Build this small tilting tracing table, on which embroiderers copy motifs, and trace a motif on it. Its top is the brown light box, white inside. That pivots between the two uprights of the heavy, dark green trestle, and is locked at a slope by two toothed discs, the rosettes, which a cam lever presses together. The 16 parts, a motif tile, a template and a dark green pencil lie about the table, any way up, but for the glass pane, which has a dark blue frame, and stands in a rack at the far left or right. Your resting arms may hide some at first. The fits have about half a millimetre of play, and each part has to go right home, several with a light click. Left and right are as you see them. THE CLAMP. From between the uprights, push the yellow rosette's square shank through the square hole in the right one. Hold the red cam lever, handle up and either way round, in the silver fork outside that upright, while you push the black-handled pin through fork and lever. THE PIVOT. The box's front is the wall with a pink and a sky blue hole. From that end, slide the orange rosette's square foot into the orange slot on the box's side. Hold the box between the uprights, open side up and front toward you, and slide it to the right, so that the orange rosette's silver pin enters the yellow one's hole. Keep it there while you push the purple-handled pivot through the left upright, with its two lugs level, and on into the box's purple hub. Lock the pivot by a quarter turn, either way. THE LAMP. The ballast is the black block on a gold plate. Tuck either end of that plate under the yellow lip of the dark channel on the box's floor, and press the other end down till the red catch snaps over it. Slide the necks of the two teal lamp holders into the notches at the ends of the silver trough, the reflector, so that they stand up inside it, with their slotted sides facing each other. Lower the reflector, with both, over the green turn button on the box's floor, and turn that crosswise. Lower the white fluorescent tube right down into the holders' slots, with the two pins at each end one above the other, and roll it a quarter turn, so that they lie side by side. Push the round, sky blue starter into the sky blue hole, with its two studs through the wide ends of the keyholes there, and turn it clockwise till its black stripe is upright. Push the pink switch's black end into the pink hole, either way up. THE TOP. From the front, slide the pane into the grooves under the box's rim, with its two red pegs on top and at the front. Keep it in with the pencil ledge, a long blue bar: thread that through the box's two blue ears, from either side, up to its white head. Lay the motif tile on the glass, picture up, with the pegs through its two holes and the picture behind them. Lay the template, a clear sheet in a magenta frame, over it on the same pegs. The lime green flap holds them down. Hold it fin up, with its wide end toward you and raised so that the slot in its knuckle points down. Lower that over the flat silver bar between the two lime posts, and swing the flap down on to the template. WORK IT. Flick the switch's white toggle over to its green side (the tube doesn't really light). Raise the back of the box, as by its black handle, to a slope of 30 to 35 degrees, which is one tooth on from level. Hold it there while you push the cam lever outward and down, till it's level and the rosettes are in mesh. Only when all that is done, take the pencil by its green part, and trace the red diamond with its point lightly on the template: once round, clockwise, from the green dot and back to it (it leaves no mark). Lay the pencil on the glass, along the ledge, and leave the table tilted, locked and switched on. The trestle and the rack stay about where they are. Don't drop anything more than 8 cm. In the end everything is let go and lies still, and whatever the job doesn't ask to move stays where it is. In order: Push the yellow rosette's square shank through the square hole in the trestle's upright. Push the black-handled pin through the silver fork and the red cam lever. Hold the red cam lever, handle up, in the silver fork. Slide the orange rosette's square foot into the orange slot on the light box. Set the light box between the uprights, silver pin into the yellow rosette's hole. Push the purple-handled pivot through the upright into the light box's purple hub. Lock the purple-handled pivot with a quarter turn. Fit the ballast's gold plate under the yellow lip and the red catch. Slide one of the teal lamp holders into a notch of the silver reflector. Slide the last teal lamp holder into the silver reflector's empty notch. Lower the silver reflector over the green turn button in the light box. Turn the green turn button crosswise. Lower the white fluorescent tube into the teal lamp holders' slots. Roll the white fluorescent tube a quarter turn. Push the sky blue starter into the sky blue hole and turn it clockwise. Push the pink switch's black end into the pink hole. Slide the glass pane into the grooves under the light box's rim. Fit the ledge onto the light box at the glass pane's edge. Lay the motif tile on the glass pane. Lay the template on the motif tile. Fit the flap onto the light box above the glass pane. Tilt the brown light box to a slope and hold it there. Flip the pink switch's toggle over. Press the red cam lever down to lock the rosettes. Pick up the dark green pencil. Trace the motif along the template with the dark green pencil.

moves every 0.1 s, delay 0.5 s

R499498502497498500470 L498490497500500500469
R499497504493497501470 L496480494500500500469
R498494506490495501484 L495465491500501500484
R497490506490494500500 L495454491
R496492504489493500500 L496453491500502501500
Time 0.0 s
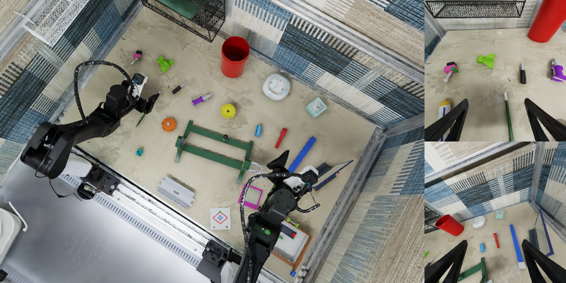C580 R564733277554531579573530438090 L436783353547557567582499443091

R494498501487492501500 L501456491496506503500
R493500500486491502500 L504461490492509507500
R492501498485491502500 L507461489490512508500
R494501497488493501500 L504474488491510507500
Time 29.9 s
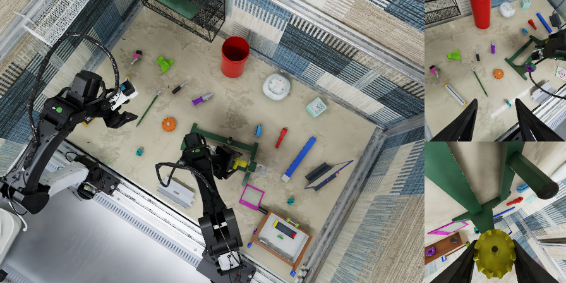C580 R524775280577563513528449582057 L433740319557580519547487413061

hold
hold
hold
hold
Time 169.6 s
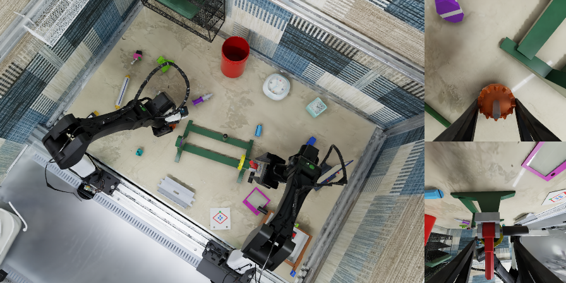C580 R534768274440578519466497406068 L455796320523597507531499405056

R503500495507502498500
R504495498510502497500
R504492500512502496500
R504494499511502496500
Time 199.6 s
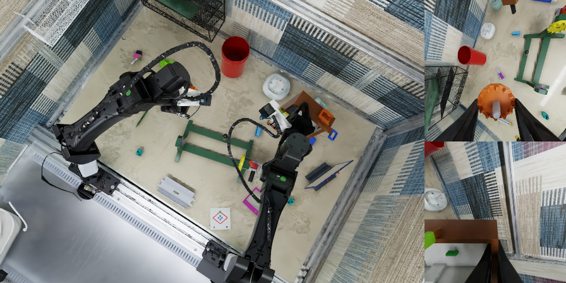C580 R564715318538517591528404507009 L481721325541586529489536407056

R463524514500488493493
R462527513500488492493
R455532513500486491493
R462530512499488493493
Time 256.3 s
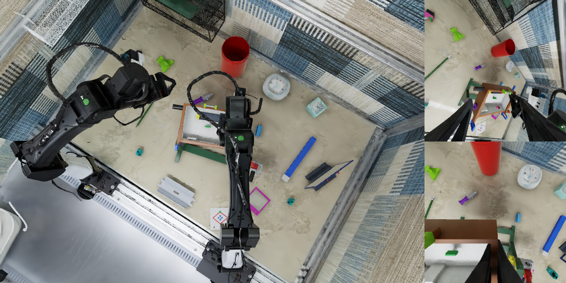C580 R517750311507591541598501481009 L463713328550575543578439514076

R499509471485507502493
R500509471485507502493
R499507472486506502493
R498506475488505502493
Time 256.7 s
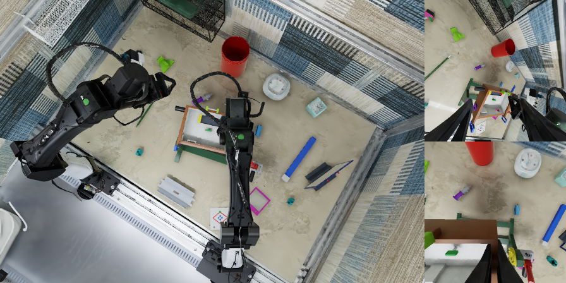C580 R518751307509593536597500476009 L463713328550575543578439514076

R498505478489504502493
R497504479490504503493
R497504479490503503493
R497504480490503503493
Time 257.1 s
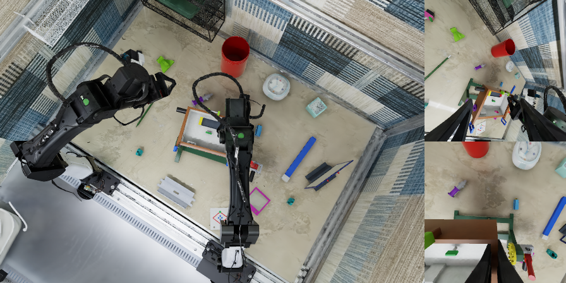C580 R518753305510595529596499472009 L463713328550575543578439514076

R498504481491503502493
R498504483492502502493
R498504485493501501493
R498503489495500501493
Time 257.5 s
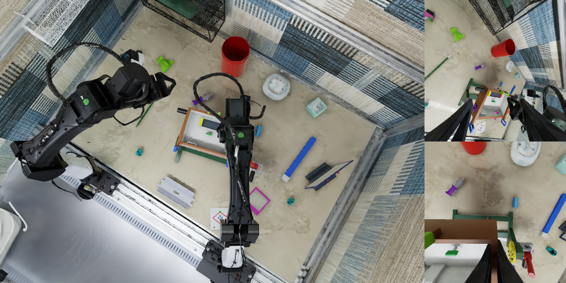C580 R518753304510596528595499470009 L463713328550575543578439514076

R498502493497499501493
R498501497
hold
hold
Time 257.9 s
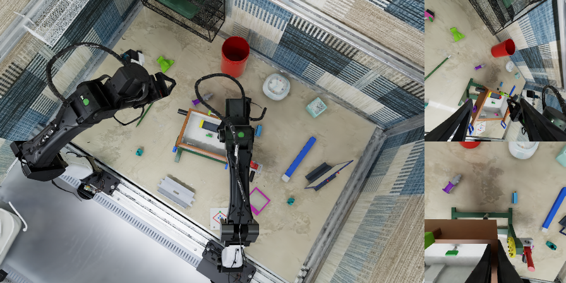C580 R518753301510597523595498467009 L463713328550575543578439514076

hold
hold
hold
hold
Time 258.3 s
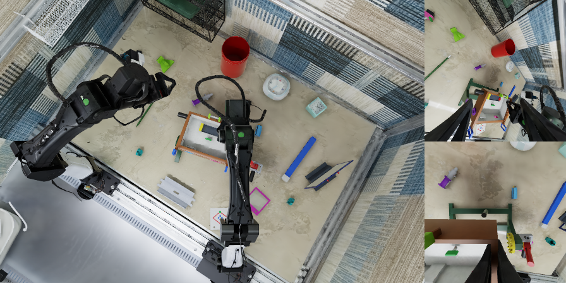C580 R518754299509598520595498467009 L463713328550575543578439514076

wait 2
L507511507502505503469
L513523514505511506469
L515524515505512506484
L519528519507515507500
L522530523508517507500
L521528521507515506500
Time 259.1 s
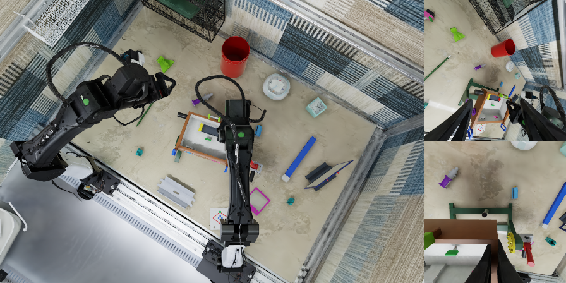C580 R518754299509598520595498468009 L463714328550575543579440513069

L521532522507517506500
L521534522508518506500
L518529520507516505500
L518533520508517505500
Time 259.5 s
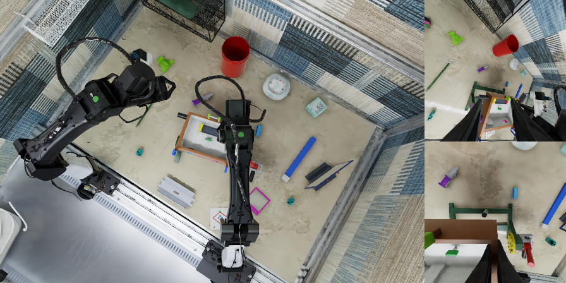C580 R518754299509598520595498468009 L465721331549577541584446501046

L517535521509519505500
L514530518508516504500
L514533519508518504500
L515535519509519504500
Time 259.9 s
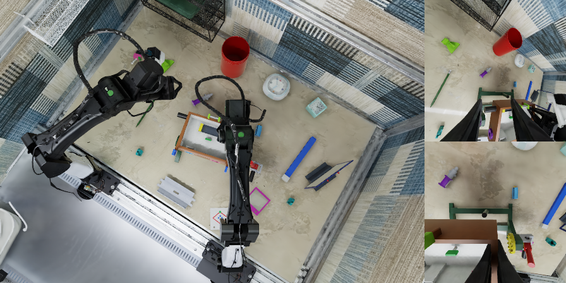C580 R518754299509598520595498468009 L468731336549579538587453486046

L513530517508517503500
L512535516508518504500
L511537516509520504500
L509530513508516503500
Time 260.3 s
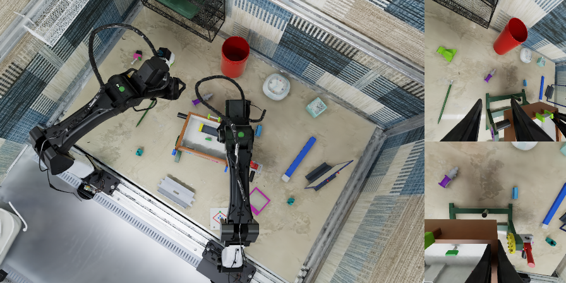C580 R518754299509598520595498468009 L471742341549580536587462467046

L508532513508516503500
L508532512508517503500
L506536511509519503500
L504540509509519504500
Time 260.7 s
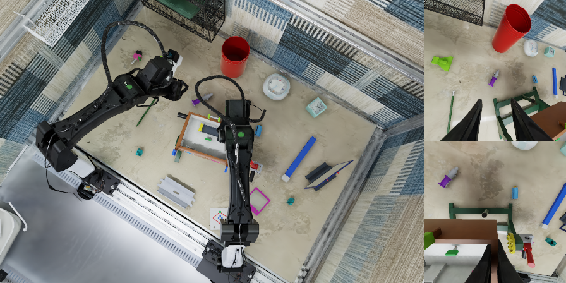C580 R518754299509598520595498468009 L472751344549580534583469453046

L504540501509520504500
L506538496510521504500
L508526498508516502500
L508522495508514501500
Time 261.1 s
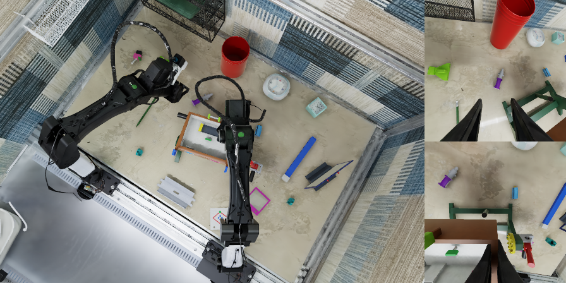C580 R518754299509598520595498468009 L472762347550581532575479437046

L509520492507513500500
L506522488506512501500
L507516489505510500500
L510510493505507499500
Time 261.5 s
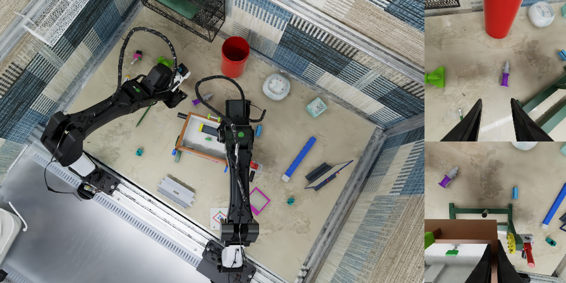C580 R518754299509598520595498468009 L470774345549582529564489424046

L510507496505505498500
L510506497504503498500
L508507497503502498500
L507507498503502499500
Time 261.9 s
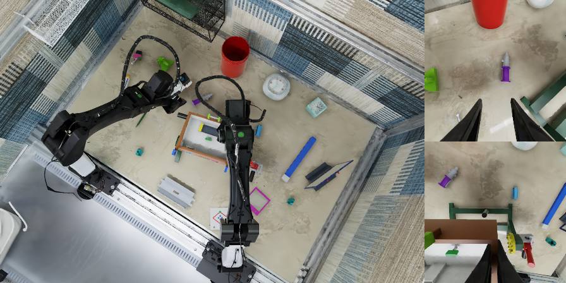C580 R518754299509598520595498468009 L469781341549583528556495417046

L507507498
L507507498
L506506499
L504506500
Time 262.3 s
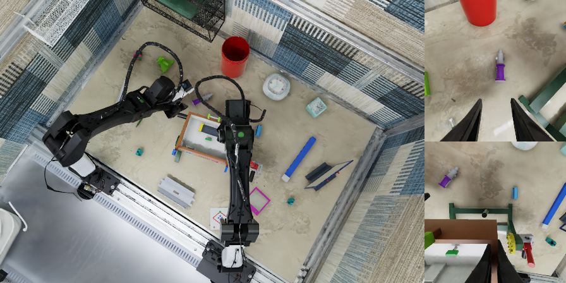C580 R518754299509598520595498468009 L471783339551582528552497415046

L503505501
L503505501
L503505501
L503505501
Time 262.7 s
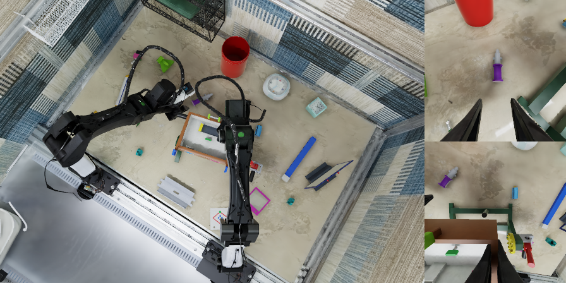C580 R518754299509598520595498468009 L472784338551581529551498414046

L503505501
L502506500
L501504499
hold
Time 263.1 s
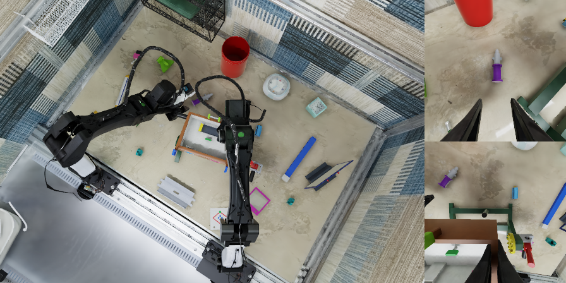C580 R518754299509598520595498468009 L472784338551581529551499414046

hold
hold
hold
hold
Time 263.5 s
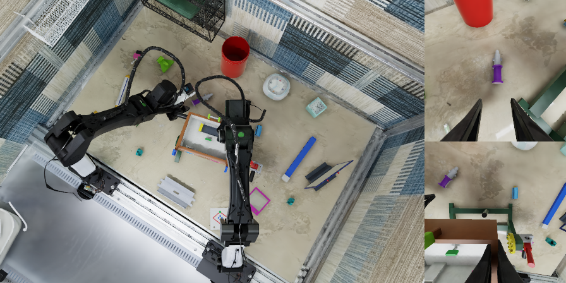C580 R518754299509598520595498468009 L473785338551581529551499414046

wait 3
L506509503
L512516506
L514518507
L515513508
L517502512503499496500
L518497514504499495500
L516497513504499496500
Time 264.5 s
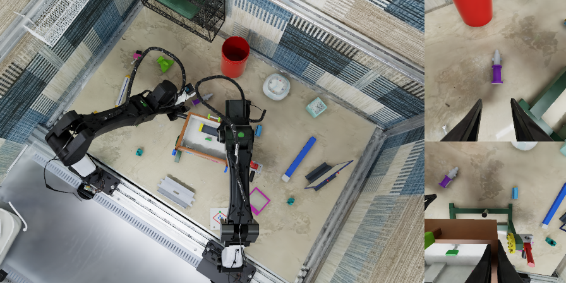C580 R518754299509598520595498468009 L473788338551581528551498414046

L512496510503500497500
L511496509502500497500
L511496509502500497500
L512498509502500498500
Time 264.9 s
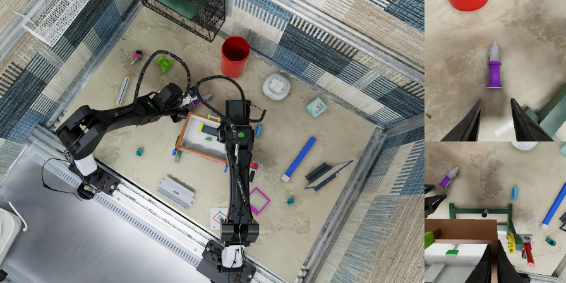C580 R518754299509598520595498468009 L476795338550582527551498414046

L512500509
L510498508
L508495507502499498500
L506494506
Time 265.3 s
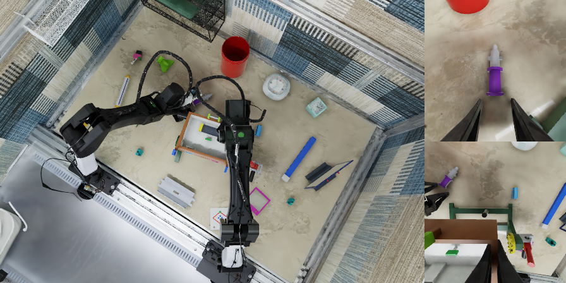C580 R518754299509598520595498468009 L477796339550582528551498414046

L506494506
L506494506
L506494506
L505495505
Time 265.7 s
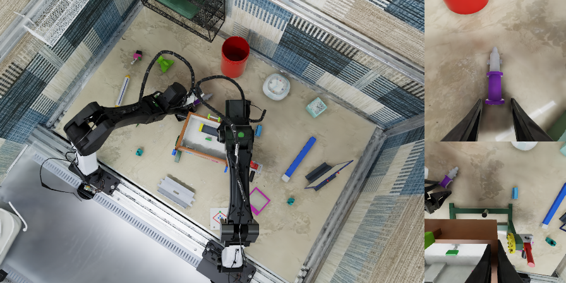C580 R518754299509598520595498468009 L479798340550582528550498414046

L503497503
hold
hold
hold
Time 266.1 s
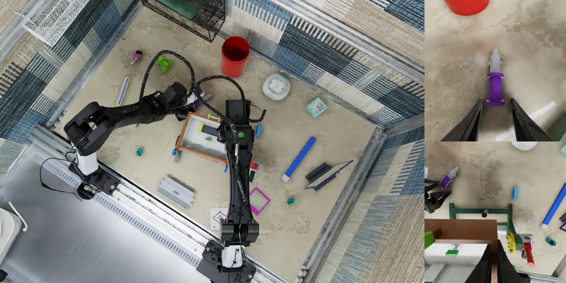C580 R518754299509598520595498468009 L479797341551581529551499414046

L500500500500501500460
L500500500500501500460
L500500500500500500475
L500500500500500500477
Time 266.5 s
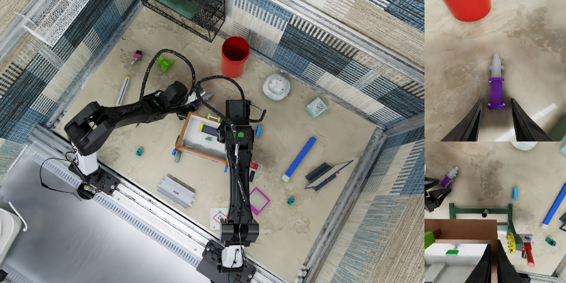C580 R518754299509598520595498468009 L480796342551581529551499414046

L500500500500500500477
L500500500500501500477
hold
hold
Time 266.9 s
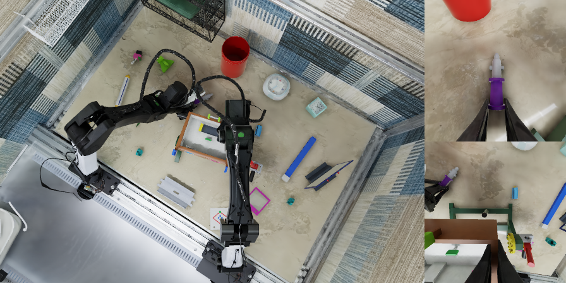C580 R518754299509598520595498468009 L480796342551581530551499414024

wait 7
R501513501 L499490499
R501525501 L497479499
R501523502 L487476496499506502490
R501512506 L477473493499511504490
R501499511505500500493 L471473491499514504490
R501496509505500500492 L468476489499515504490
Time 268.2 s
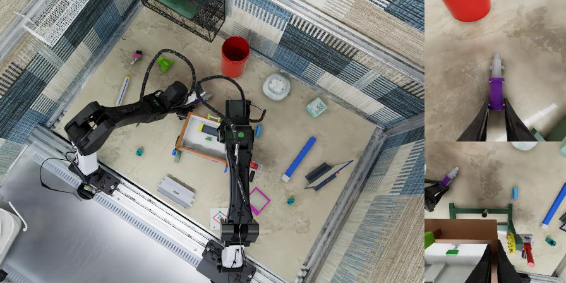C580 R518754299509598520595498468009 L480796342551581530551499414024

R501497506503500500492 L468483484498516504490
R501498504 L466490478497518504490
R501498503 L461492472495520504490
R501498502 L457491469495522503490
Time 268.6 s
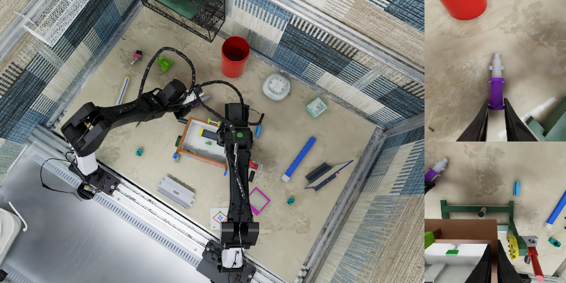C580 R518761297509598517595497468009 L477793341550583526546500411024

L466490473496518502490
L469489471496519500490
L470490468495520499490
L466490464494520497490
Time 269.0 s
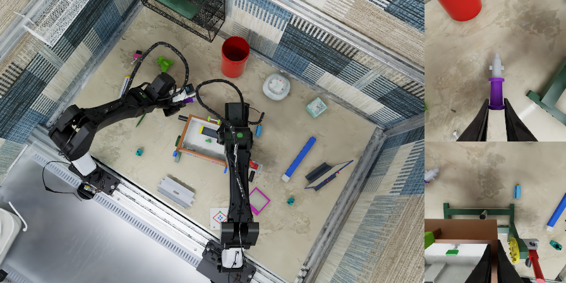C580 R518760299509598519595498468009 L469788340549585519533502406024

L466488462494520496490
L467485457494521493490
L469483452494523491490
L474485456494520491490
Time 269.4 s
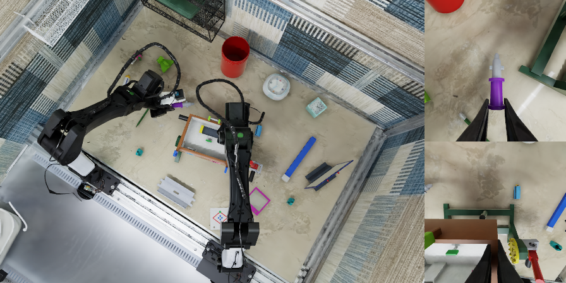C580 R518760299509598520595498468009 L458786334549587508514500401024

L479484454495519489490
L483484455495518488490
L484484455495516488490
L488485462495513489490
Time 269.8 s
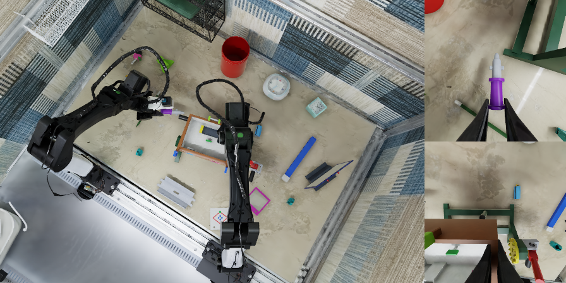C580 R518760299509598520595498468009 L448783327553585497497498400024

L496488466495510491490
L502491469494507492490
L505492471494505493490
L505492473494504494490
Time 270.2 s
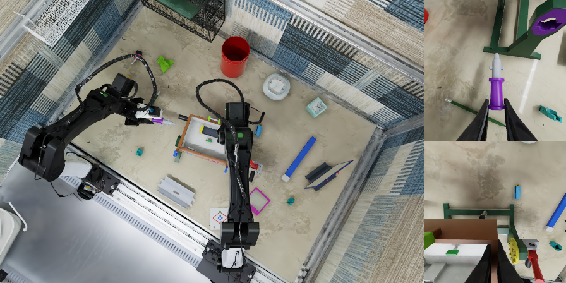C580 R518760299509598520595498468009 L443779319558581489483499402024

L506492476495503494490
L505492478495502494490
L505493479495502494490
L505493480495502495490
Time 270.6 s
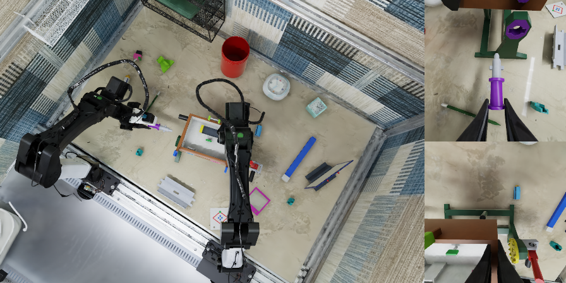C580 R518760299509598520595498468009 L441777314561577484474501403024

L503494482495501495490
L501494485494500496490
L500495486494500496490
L500495487494500497490
